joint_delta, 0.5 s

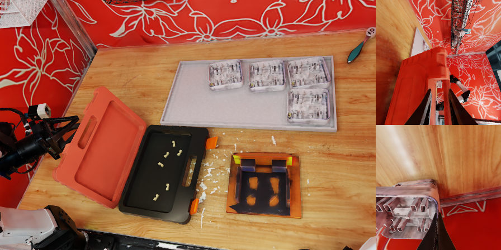R joints -37 109 82 -63 0 -113, 275 -519 73, -1 0 -100, 97 -26 -1, 2. L joints 44 70 36 -44 82 -3, 250 309 195, 70 -71 -13, -1 -19 98, 32. Camera -92 -191 705, 53 32 -79, 19 -95 -26

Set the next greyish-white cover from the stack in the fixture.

R506485524449495506498 L500500500500500500501
